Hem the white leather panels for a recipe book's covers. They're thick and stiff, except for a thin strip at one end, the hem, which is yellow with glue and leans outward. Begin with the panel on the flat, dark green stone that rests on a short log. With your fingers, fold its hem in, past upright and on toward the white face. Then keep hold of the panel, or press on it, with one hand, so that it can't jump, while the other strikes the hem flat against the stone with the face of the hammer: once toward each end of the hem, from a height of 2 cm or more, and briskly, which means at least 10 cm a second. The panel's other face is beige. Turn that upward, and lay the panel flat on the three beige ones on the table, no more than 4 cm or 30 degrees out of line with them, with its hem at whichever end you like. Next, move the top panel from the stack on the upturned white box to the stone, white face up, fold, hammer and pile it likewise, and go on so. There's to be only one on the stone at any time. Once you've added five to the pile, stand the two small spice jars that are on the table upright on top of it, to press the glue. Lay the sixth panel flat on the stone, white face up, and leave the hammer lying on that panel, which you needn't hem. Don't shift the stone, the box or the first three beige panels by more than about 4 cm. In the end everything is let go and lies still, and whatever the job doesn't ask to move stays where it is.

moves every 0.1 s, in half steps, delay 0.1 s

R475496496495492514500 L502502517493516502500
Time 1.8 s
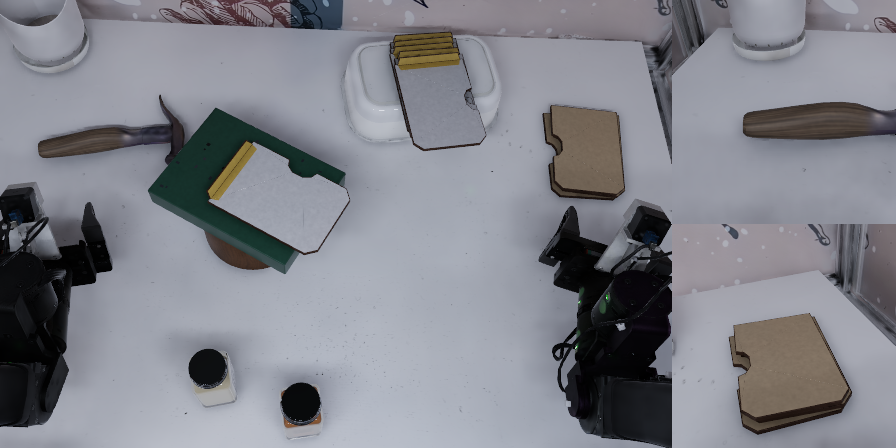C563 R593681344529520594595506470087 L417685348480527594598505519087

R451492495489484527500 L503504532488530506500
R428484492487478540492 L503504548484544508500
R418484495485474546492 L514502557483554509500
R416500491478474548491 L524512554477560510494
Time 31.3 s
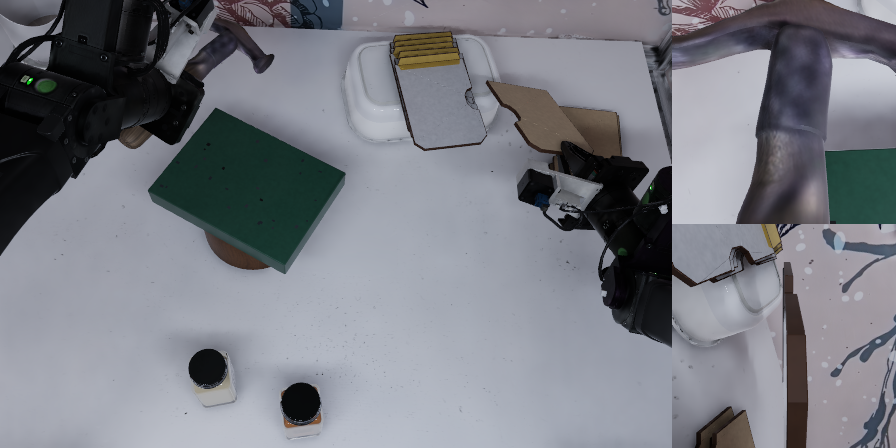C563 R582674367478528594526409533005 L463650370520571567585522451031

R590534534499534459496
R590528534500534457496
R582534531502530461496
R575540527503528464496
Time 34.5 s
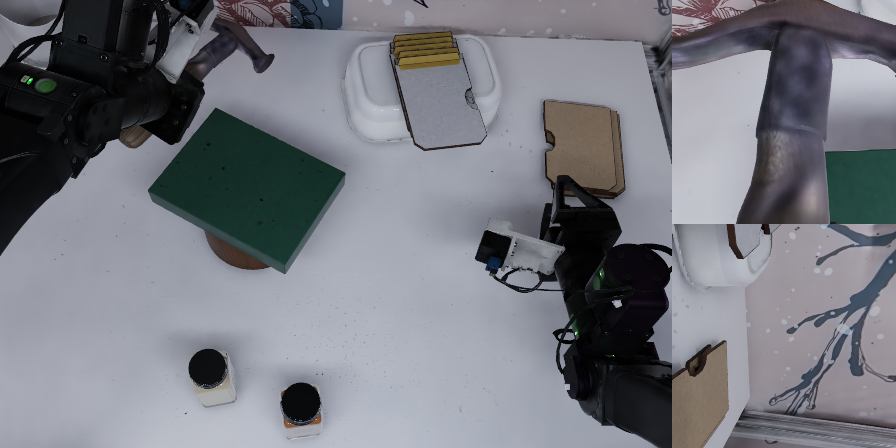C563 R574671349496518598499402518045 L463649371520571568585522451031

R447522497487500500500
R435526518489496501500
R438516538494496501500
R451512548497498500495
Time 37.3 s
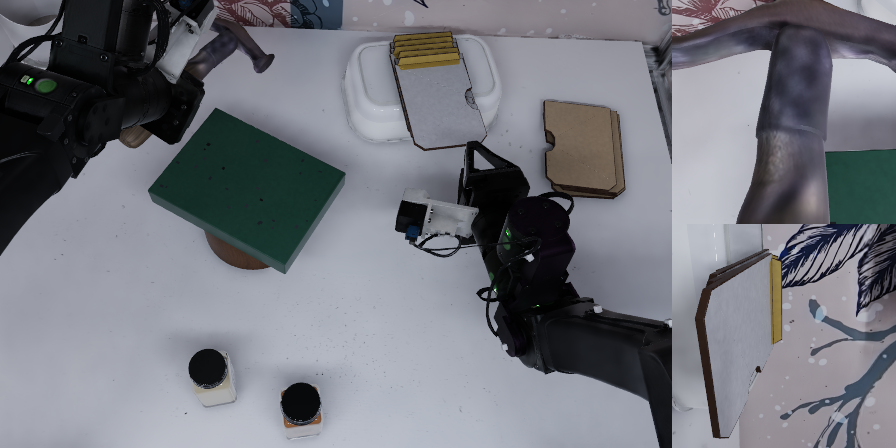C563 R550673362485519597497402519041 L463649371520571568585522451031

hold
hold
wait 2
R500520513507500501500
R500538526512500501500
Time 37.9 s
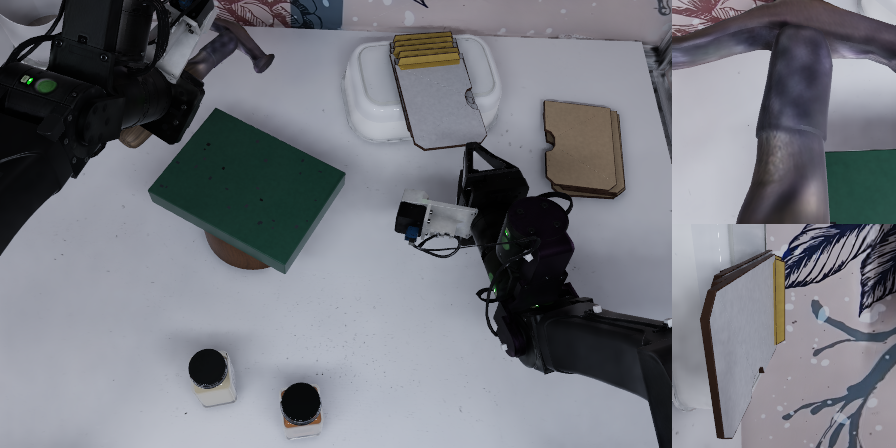C563 R549674362485519597497402519041 L463649371520571568585522451031

R502550537516500502500
R503534542523498503500
R501498554534498506500
R499478563536498505500
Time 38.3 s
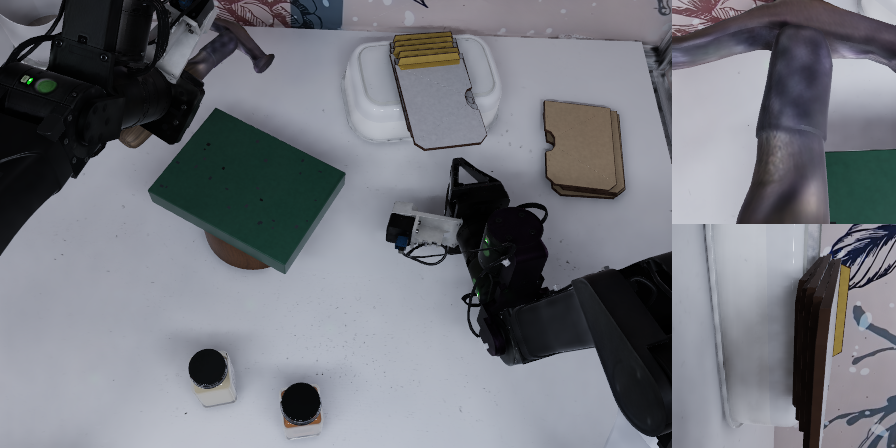C563 R549688366486522596496403522041 L463649371520571568585522451031

R497466563535498504500
R495464559530498503500
R499468537522496502488
R503476520514498498488
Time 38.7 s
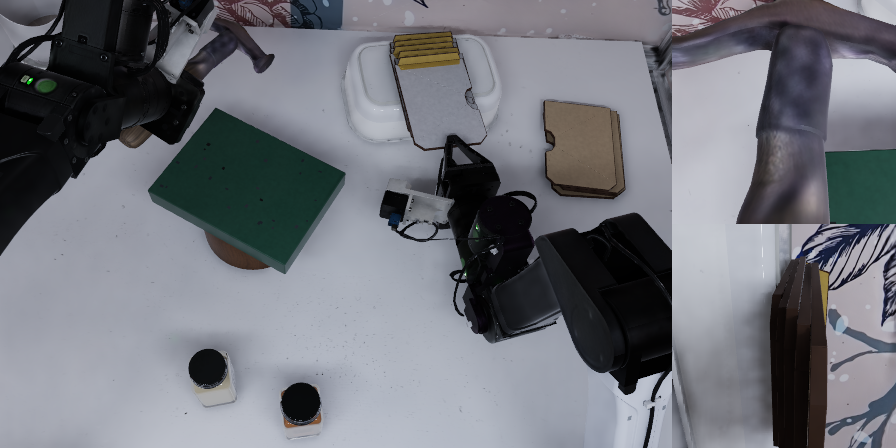C563 R547688377486508599499400508038 L463649371520571568585522451031

R506482505510498497465
R505484504510498497471
R505482504511498499490
R504494501507498498500
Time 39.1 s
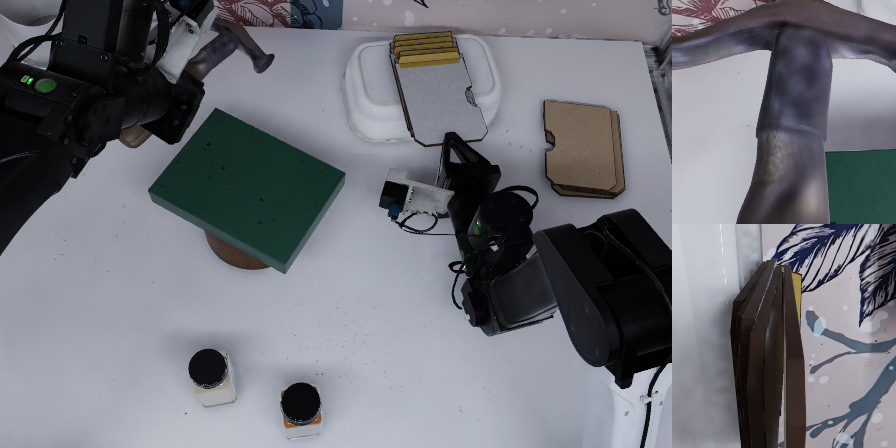C563 R547685379486503599500400503005 L463649371520571568585522451031

R504462501506498499500
R504432501
R504422501
R485410483507488498496
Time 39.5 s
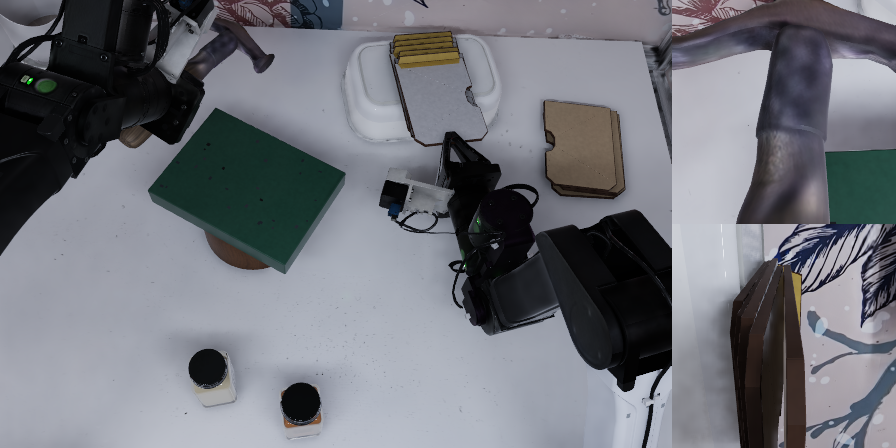C563 R547685379486504599500400504005 L463649371520571568585522451031

R464412467508478499496
R451422455506470499496
R440430444504464498496
R430434441504460498496
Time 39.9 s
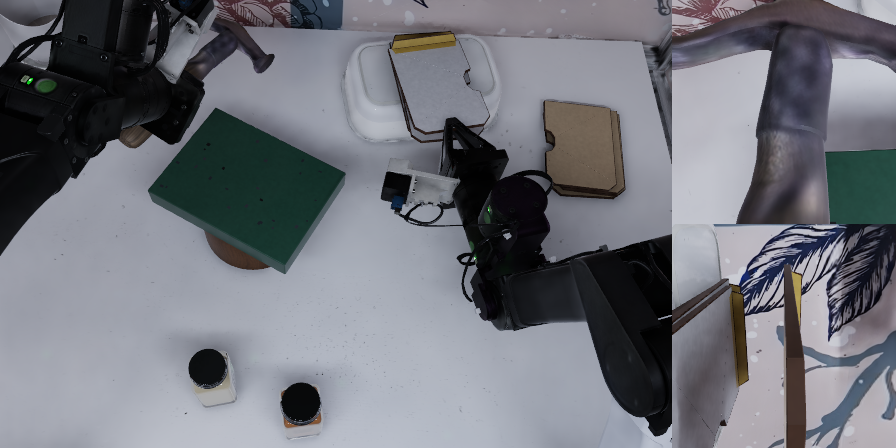C563 R544673375479504598500400504005 L463649371520571568585522451031

R445448453504468498496
R445456453506466499496
R446462448504462498496
R436466438504452498496
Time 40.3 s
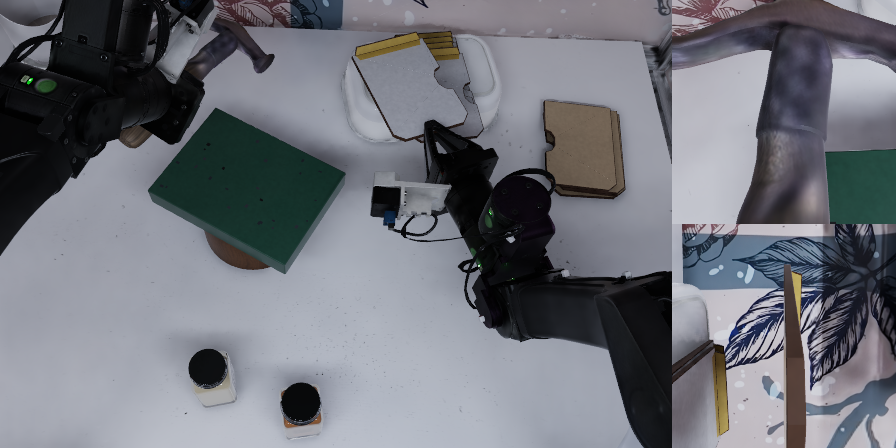C563 R536667369464504593499400505005 L463649371520571568585522451031

R430460433507446501496
R429462432510442500496
R429472432508442499496
R427482428508442499496
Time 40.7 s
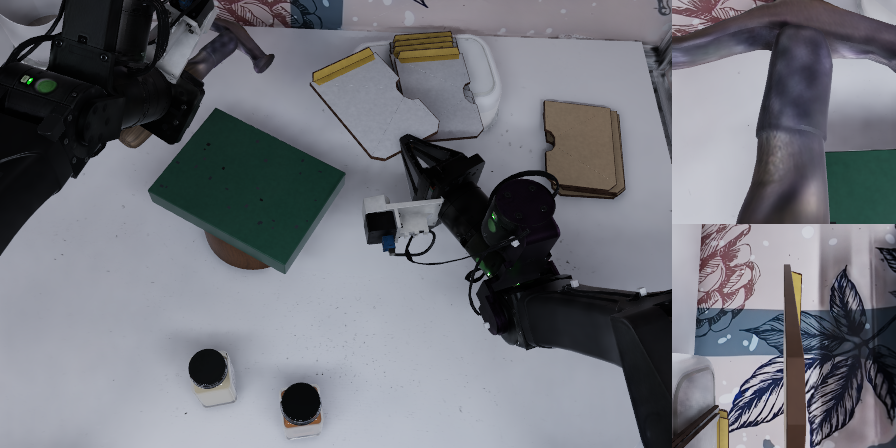C563 R527666362444506583499400506005 L463649371520571568585522451031

R425484424508442499496
R426494423510448500496
R430504423510452500496
R437518428510460500496 L504526498
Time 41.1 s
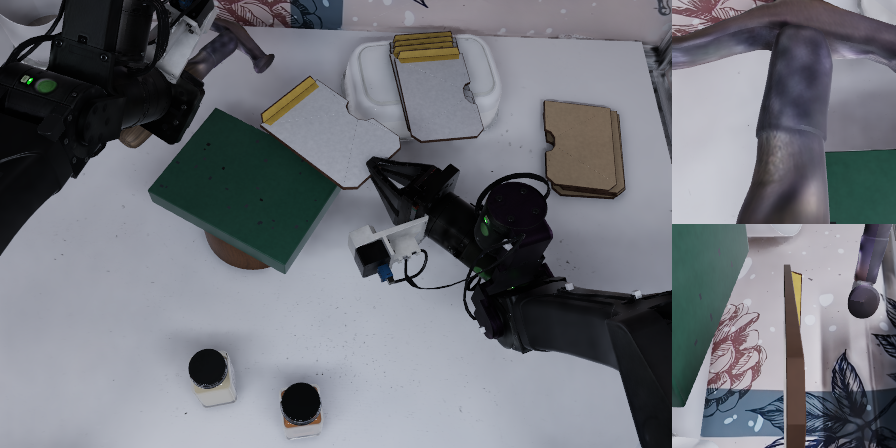C563 R516667354425506566498400506005 L463649371520571568585522451031

R442528435510468500496 L508550496
R452536445510474500496 L512576491
R460536451512478501496 L511584489
R476528469515486504496 L509566492
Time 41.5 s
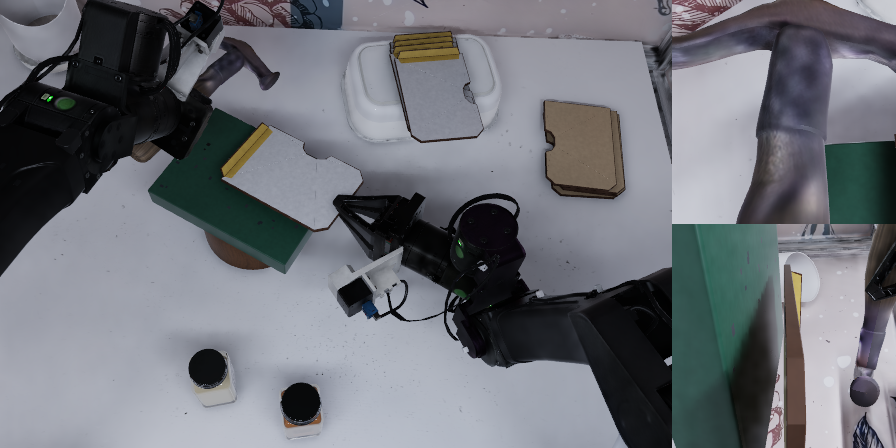C563 R507674345416508554496400508005 L464659370520573566584522450031

R487524475512490504496 L508546499508496496490
R493526477509492502496 L508532503509494495490
R494520478503492500496 L505516504508494496490
R494516478501492498496 L502514501505496496490
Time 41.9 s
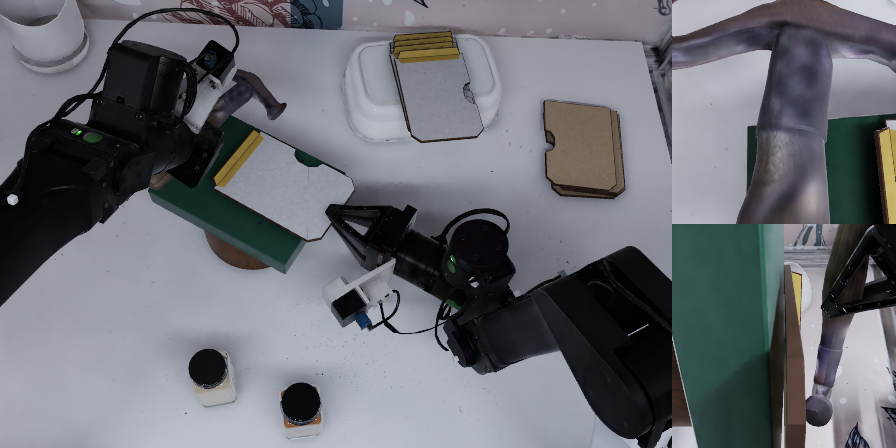C563 R505677345415502553498400502005 L466668368521573566583522449031

R494514478500492497496 L500516500505496496490
R494514478498492499496 L498526496
R496514479498492499496 L498528493
R496514479497492498496 L499524494
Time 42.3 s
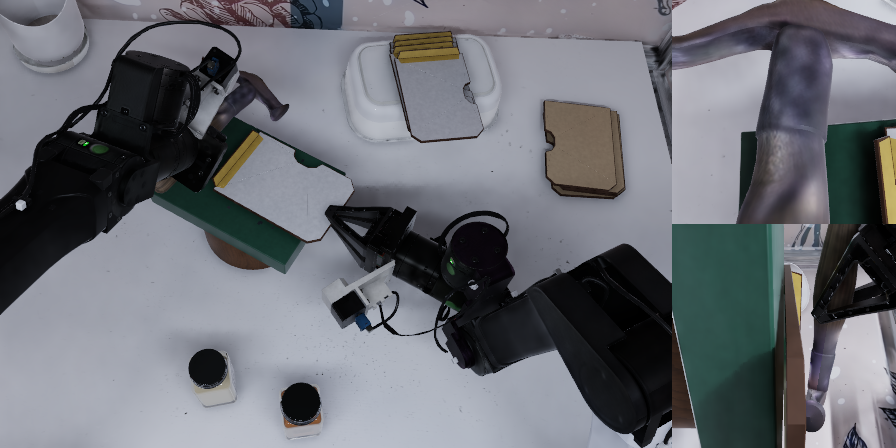C563 R505677345415502553499400501005 L466670369521571568583523450031

R496512482497492498496 L501522496
R495512486497494498496 L501524496
R497510488497494498496 L499524494
R497510490497494498496 L496522495
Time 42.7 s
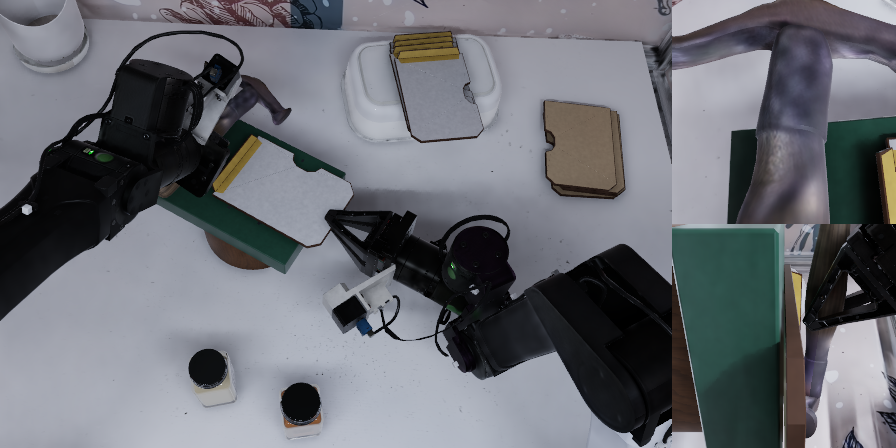C563 R505678343415501552499400500005 L467672369522570568583523450031

R496510492497496498496 L496520495497494500490
R498510493497496498496 L495518494496494499490
R496510495 L495518494496496499490
R496510495 L495520494496496499490
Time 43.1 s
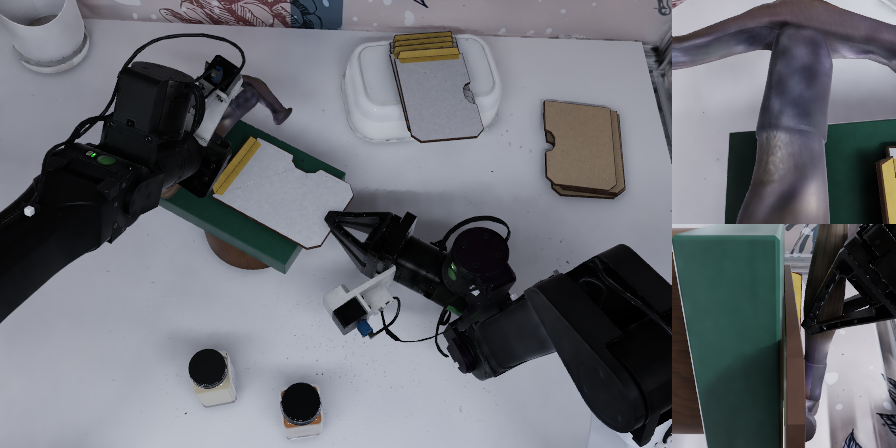C563 R505678343414501552499400500005 L467672369521569569584523451031

R496508495 L495520494496496499490
R496510495 L494516495
R496510495 L497510498
R496508495 L497506500
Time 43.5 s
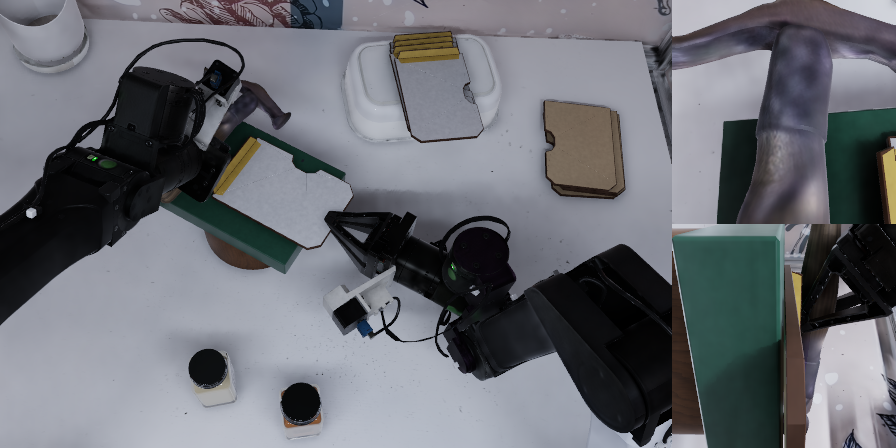C563 R505678343414501551499400500005 L467674368521570568584522451031

R498508496 L497504500
R498508496 L497504500
R498508496 L498504499
R498508496
R498506496
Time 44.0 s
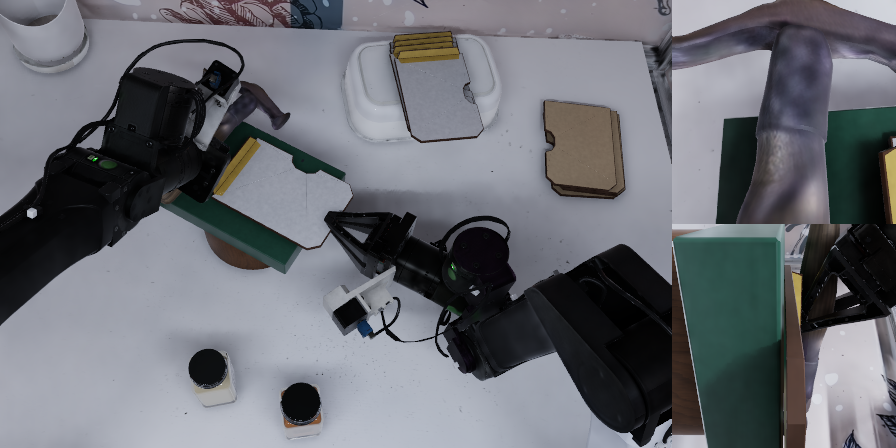C563 R505678343414501551499400500005 L467674368521570568585522452031

R498506496
R498506496
R498506496
R498506496
R500504497
R500506497
R500506497
R500504497
R500504497
R500504497
R500504497 L515500494500504500490
R500504497 L531500489500508500490
R498504499 L542500485500512500490
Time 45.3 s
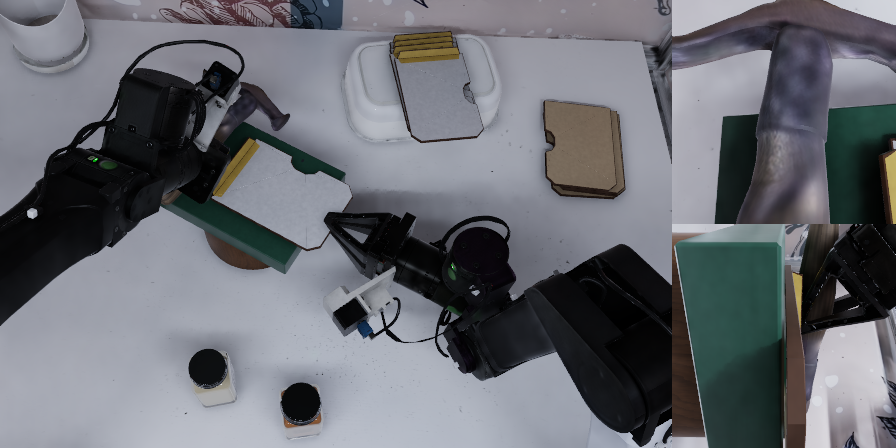C563 R505678342414501551499400500005 L467675368521570568585522451031

R498504499 L547500481500512500490
R500504500 L545498481500512500490
R498504499 L548500477498514499490
R498504499 L558502471497518498490
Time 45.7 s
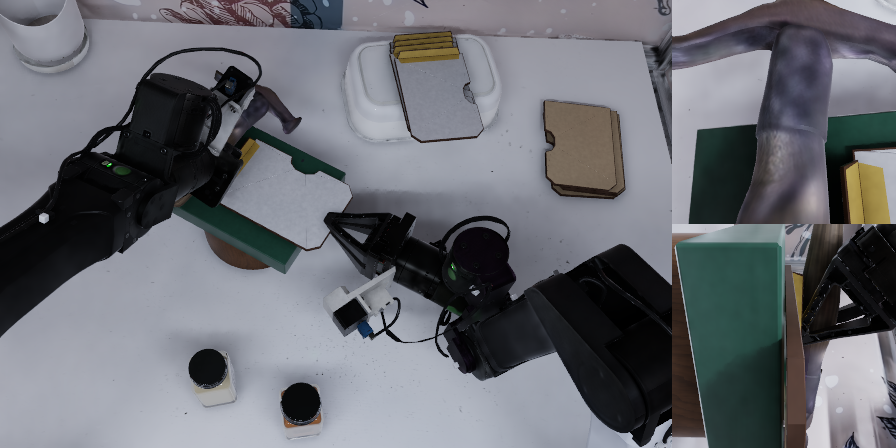C563 R505678342414501551498400500005 L471674367521569569583525450031

R498504499 L563506465494520498490
L549488470494516498490
L526470480494512498490
L509444489496506499490
